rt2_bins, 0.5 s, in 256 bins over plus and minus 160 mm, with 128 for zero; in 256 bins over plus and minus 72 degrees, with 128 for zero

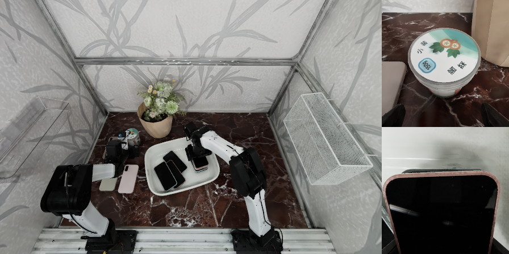R 376 -63 55, 16 2 -99, 29 -96 3, 73. L 434 317 57, 84 2 -55, 2 -100 0, 87. Camera -60 -28 847, 62 0 -78, 0 -100 0

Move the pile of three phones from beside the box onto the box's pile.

0 127 133 121 130 131 131 91 128 128 128 128 128 128 0
